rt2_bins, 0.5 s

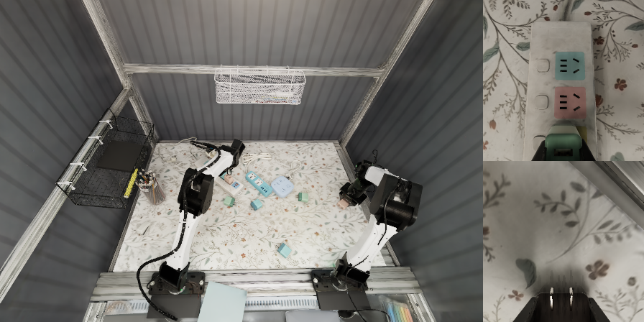R 330 -450 19, -2 2 -100, -79 -61 0, 39. L 503 186 71, 40 46 -79, 74 -67 -1, 25. Camera -112 80 887, 63 -2 -78, -2 -100 1

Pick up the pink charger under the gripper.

0 130 145 167 137 134 122 255 133 129 151 132 117 128 127
